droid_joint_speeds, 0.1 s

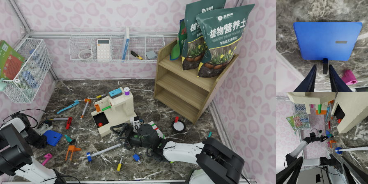R joints 53 82 31 40 -16 88, 212 55 168, 35 91 -21, -11 -18 -98, 94. L joints 39 97 58 -49 -1 59, 221 485 22, 0 1 -100, -34 -94 -1, 29. Camera -122 -55 879, 64 0 -77, -1 -100 -1

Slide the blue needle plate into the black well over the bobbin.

[0.00, 0.00, 0.00, 0.00, 0.00, 0.00, 0.00, -0.01, -0.01, -0.02, 0.00, 0.00, 0.01, 1.00]
